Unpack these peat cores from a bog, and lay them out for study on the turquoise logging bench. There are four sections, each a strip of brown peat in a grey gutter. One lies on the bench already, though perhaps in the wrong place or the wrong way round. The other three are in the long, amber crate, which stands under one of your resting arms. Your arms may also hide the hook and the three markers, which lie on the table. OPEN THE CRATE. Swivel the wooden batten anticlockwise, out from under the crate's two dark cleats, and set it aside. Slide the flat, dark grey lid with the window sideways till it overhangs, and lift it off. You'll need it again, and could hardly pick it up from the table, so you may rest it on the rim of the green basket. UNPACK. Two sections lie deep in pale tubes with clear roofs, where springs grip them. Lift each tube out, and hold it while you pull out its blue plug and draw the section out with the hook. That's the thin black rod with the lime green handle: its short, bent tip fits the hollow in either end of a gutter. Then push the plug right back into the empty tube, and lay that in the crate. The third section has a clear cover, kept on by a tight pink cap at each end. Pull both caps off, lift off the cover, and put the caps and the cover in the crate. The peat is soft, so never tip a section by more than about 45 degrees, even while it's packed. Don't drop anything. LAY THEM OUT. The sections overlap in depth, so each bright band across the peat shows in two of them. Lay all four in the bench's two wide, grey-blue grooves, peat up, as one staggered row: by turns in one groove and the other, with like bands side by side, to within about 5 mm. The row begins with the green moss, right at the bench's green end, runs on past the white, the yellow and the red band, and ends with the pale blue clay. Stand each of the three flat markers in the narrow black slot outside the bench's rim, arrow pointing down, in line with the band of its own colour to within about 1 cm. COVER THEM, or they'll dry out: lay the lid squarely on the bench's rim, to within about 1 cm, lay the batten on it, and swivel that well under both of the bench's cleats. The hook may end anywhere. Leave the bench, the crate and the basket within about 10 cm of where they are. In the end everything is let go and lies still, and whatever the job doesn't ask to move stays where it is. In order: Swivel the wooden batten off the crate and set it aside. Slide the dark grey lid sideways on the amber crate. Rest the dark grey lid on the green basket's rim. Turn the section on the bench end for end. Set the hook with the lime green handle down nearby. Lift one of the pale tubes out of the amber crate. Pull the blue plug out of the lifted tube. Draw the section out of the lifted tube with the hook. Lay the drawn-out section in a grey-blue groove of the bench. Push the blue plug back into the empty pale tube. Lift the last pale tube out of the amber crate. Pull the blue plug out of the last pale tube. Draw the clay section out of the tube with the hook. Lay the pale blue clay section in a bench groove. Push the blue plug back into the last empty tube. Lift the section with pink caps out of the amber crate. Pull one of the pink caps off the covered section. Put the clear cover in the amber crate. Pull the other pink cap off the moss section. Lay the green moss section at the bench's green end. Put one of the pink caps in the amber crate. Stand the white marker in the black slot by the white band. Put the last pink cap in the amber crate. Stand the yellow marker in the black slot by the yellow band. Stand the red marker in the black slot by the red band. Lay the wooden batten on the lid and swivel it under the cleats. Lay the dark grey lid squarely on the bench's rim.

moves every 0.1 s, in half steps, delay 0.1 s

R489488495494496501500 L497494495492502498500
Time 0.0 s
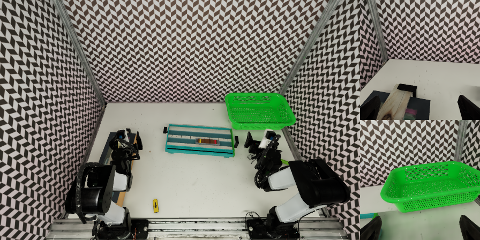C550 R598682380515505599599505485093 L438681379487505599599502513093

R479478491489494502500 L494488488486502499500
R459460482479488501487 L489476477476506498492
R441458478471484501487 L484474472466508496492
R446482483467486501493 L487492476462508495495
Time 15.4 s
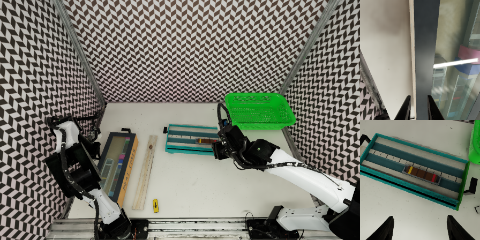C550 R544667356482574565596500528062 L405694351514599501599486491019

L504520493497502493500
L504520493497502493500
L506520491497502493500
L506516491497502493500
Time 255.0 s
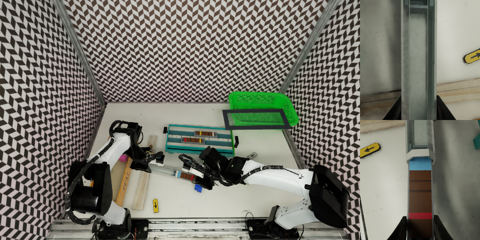C550 R516696329445582516526499597030 L468698342541591491475502403036

L472498506
L474500504
L483500502
L483500502
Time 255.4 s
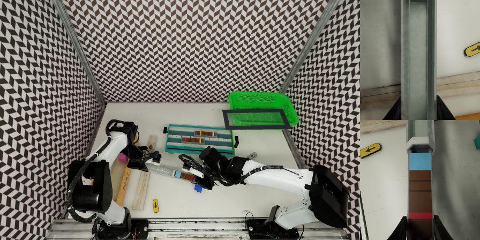C550 R516696329445582515526500597030 L464698343541591492474503403036

L481498504
L479498503
L479498503
L485500501
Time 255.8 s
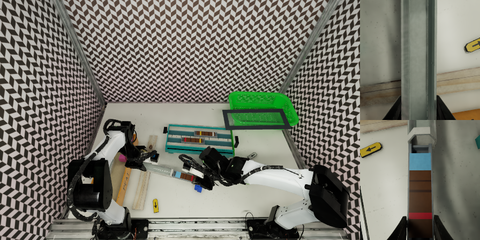C550 R517697329445582514526500597030 L462697344541591492475503403036

R497496505 L491502494
R495494505 L494504490496504501490
R495494505 L494504490496504501490
R495494505 L494504490496504501490
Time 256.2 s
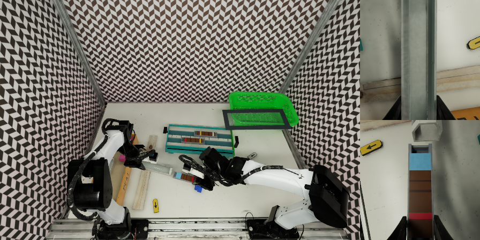C550 R517697328446583513525501597030 L461697345541591493475505403036

R495494505 L494504490
R495494505 L496502491
R497494505 L496500491
R497496505 L497500493
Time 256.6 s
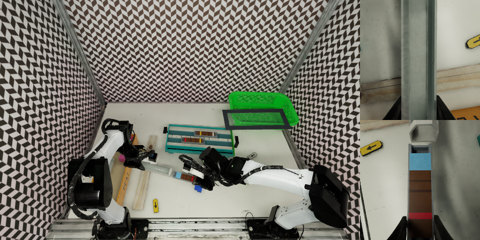C550 R517697328445583514525501597030 L461697344541591492473504404036

R497496503 L497500497
hold
hold
hold
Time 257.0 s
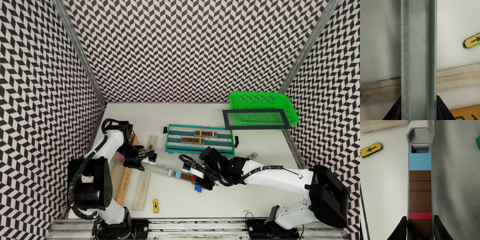C550 R516697329445582514525500597030 L460697344541591491473503404036

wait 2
R509492512
R517484523500498498490
R529472542
R538462558499492498490
R528466546498490500490
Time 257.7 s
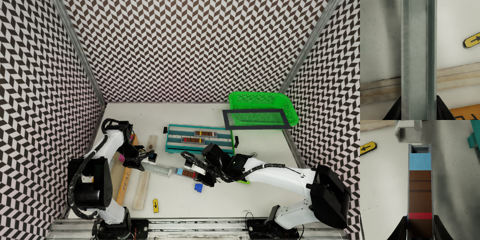C550 R519694334445582516527498596030 L460697344541591491473503404036

R522472546496486499490
R518484545493484496490
R517488559491484494490
R516496547491486494490
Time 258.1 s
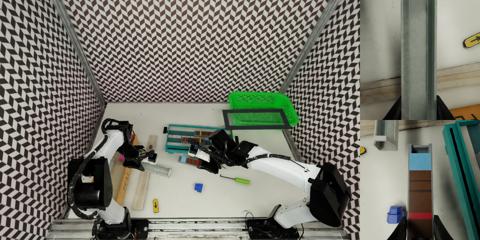C550 R523688345444581518525496597030 L460697344541591491473503404036

R510504544489486493490
R506506546489484495490
R501504564489486495490
R505506550488488497490
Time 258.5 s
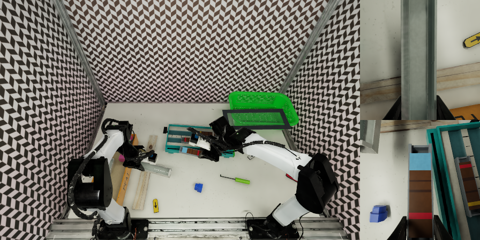C550 R524685356445582516522495598030 L460697344541591491473503404036

R501510548488488497490
R495512548486486497490
R489514563486486497490
R493518546488488497490
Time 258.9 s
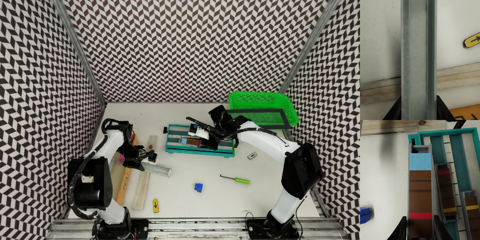C550 R524684369445582515518494598030 L460697344541591491473503404036

R490524541486488497490
R484526541484488496490
R475526562486488499490
R486530544486492499490
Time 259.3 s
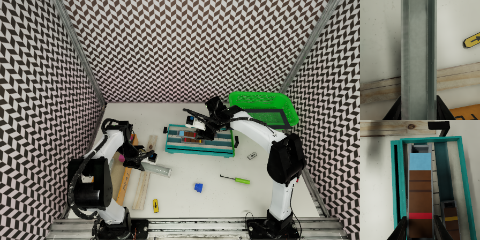C550 R520684380445583514515493599030 L460697344541591491473503404036

R484538533484492498490
R476540523482492498490
R466540529484490498490
R473544520484492498490
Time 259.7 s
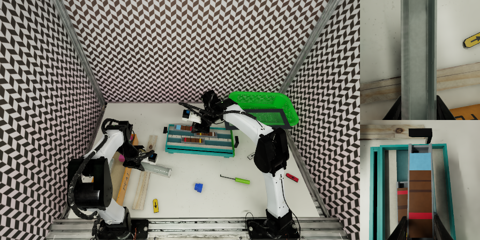C550 R516686392445583513512492599030 L460697344541591491473503404036

R482544508482492498490
R488544497482494498490
R489544493484494498490
R493546488484494498490
